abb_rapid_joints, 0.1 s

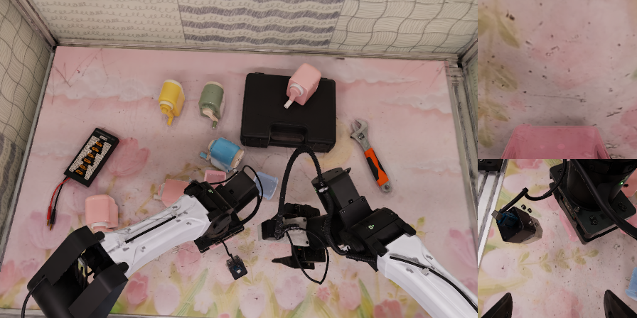R joints 33 80 53 -39 -38 -54, 197 -50 137, -7 69 -72, 100 10 -1, 75. L joints -46 106 67 -51 0 104, 224 76 29, -2 -2 -100, -51 86 0, 60. Camera 77 22 911, 35 1 -94, 5 -100 0
T_ROB_R: MoveAbsJ [33.3,80.0,52.9,-38.9,-37.9,-54.5], vmax, fine, tool0;
T_ROB_R: g_MoveTo 75.2;
T_ROB_L: MoveAbsJ [-45.5,106.0,67.0,-51.0,0.0,103.8], vmax, fine, tool0;
T_ROB_L: g_MoveTo 59.9;

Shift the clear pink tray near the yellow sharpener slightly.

T_ROB_R: g_MoveTo 75.7;
T_ROB_L: MoveAbsJ [-46.3,106.0,66.4,-50.7,0.0,103.8], vmax, fine, tool0;
T_ROB_L: g_MoveTo 18.7;
